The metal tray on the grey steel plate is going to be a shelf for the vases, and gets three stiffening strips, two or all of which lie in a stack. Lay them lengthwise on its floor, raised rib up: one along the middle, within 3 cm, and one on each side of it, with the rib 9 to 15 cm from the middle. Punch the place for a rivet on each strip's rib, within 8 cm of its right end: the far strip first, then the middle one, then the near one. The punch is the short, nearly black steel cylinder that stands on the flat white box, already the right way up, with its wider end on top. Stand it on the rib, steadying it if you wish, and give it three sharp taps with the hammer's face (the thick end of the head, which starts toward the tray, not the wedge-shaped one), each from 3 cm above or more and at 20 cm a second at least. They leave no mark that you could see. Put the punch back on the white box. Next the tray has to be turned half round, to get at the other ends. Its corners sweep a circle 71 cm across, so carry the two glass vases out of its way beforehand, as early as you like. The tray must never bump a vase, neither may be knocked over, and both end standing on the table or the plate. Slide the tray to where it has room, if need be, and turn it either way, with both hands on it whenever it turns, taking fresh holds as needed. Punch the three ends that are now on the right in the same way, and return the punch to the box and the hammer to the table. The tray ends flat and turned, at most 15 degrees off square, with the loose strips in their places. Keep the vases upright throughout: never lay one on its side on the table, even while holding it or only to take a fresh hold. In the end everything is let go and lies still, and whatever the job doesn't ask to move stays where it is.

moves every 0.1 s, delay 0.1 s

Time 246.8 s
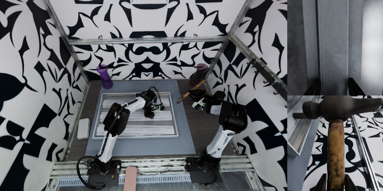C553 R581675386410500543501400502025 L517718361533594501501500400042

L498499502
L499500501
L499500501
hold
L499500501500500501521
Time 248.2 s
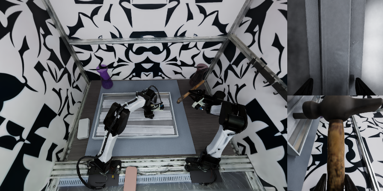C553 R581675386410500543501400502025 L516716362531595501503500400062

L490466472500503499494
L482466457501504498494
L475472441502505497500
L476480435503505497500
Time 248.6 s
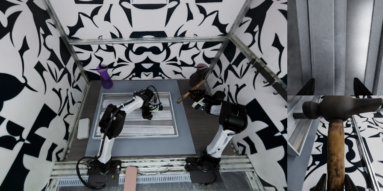C553 R581675386410500543501400502025 L510710354530595499503498400056

L482490441503504496500
L488496451504503496500
L494497469504502496500
L497496481504501496500
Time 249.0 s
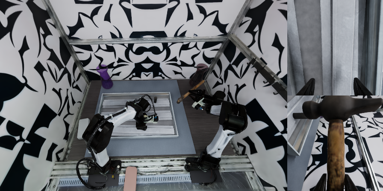C553 R581675386410500543501400502025 L502709333529596496498497400056

L502494493505500496500
L503494498504499496500
L504494499503500497500
L503494500503500497500
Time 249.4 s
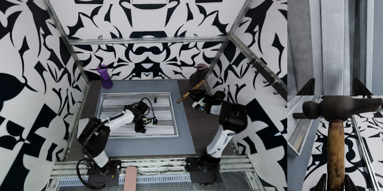C553 R581675386410500543501400502025 L501709330530595497498498400056

L502494499503500498500
L502495499503500498500
L502495499
L501497499
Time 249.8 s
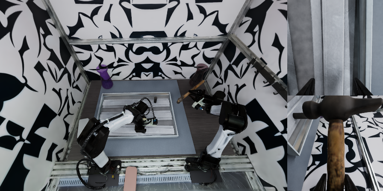C553 R581675386410500543501400502025 L501708330532595499498500400056

hold
hold
hold
hold
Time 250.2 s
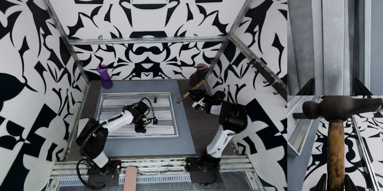C553 R581675386410500543501400502025 L502707330532595500498501400056

hold
L500506500
L500512501
L500517501
L501518502
L501518503
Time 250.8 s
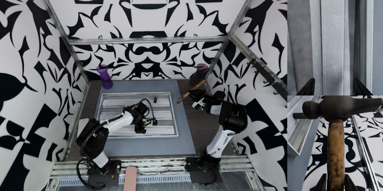C553 R581675386410500543501400502025 L501710330533595501498501400056

L501518503
L501518502
L500516502
L500516501
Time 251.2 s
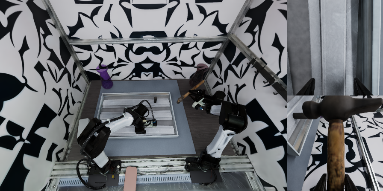C553 R581675386410500543501400502025 L502713330533594501498502400056

L500516501
L499516500
L499513500
L499511500
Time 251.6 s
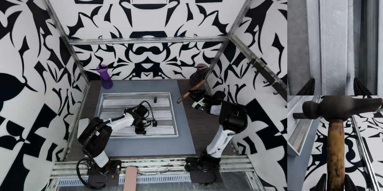C553 R581675386410500543501400502025 L502715330533594502498503400056

L499509500
L499509500
L498509499
L498509499497500501500
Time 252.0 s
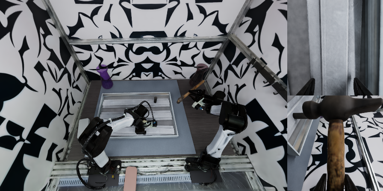C553 R581675386410500543501400502025 L502715330534594502498503400056

L499508499
L500504500
hold
hold
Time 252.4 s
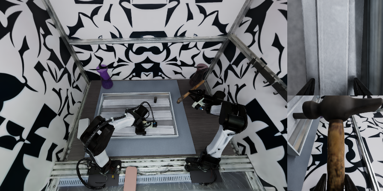C553 R581675386410500543501400502025 L502718330532595500498501400056

hold
L501499500500500499474
L500499500500500500474
L500499500500500500486
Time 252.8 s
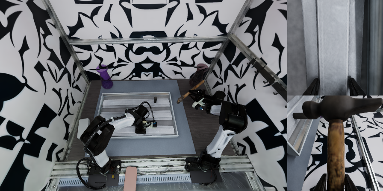C553 R581675386410500543501400502025 L502718330532595500498501400043

L500500499500500500488
L500500499500500500488
L500499500500500500488
L500499501
L500498502
L500497505500498500490
L500497508
L500496509500497500490
L501497510500497500490
L501498510500497500490
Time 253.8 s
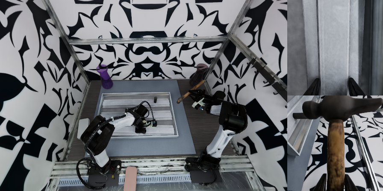C553 R581675386410500543501400502025 L501718331532595500499501400042

L501498510500497500490
L501499509500497500490
L501499507
L500499505
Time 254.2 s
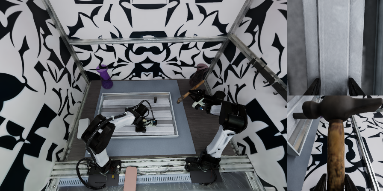C553 R581675386410500543501400502025 L502718333533595501500501400042

L500499505
L500499505
L500499504
L500499502
hold
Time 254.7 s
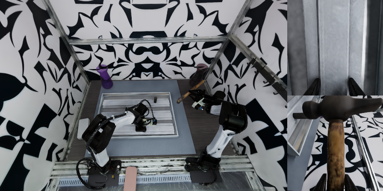C553 R581675386410500543501400502025 L502718334533594501501501400042

hold
L500499501500499500521
L500499501500499500521
L500499501500500500515
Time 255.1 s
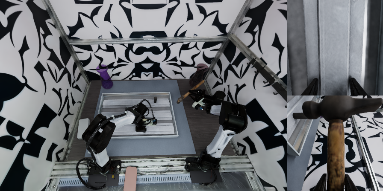C553 R581675386410500543501400502025 L502718334533594501502500400054

hold
hold
hold
L499493499
L499486499
